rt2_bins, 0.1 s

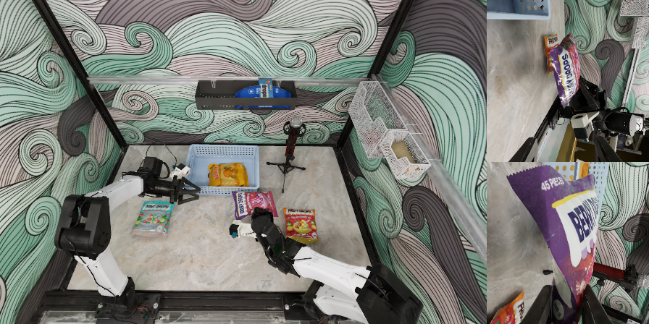R 277 -121 147, 87 21 -44, 43 10 90, 24. L 337 105 180, -2 -97 -24, -1 -24 97, 45. Camera -118 -74 912, 64 1 -77, 1 -100 0

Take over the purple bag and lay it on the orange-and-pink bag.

0 127 122 128 128 130 113 255 127 130 129 128 129 133 125
